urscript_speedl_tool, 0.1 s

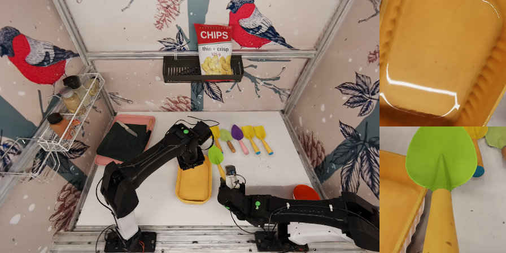R 148 746 342, -17 48 86, 98 -1 20, 24. L 7 698 384, 9 99 12, 95 -12 30, 32. Camera 874, 0 76 65, 100 1 0

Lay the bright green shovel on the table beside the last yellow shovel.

speedl(in_tool([0.013, 0.240, 0.084, -0.04, 0.00, 0.01]), a=5) # right
rq_move(254) # right
speedl(in_tool([0.009, -0.025, -0.005, 0.01, 0.02, -0.01]), a=5) # left
rq_move(159) # left
